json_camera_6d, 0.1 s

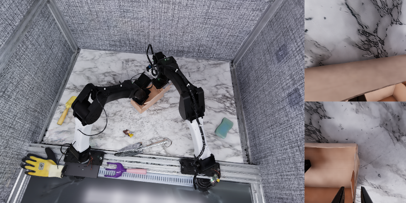R 39 -93 1003, -14 37 92, 73 -58 35, 22. L -41 -21 1024, 25 18 95, 63 -78 -2, 0. Camera 915, 2 -46 -89
{"right": {"position": [0.039, -0.093, 1.003], "rotation": [-0.663, -0.724, 0.189, 0.735, -0.583, 0.346], "gripper": 0.022}, "left": {"position": [-0.041, -0.021, 1.024], "rotation": [-0.739, -0.600, 0.307, 0.625, -0.780, -0.020], "gripper": 0.000}}

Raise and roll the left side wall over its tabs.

{"right": {"position": [0.028, -0.091, 0.990], "rotation": [-0.645, -0.744, 0.173, 0.736, -0.545, 0.400], "gripper": 0.024}, "left": {"position": [-0.053, 0.003, 1.037], "rotation": [-0.740, -0.596, 0.313, 0.642, -0.764, 0.064], "gripper": 0.000}}
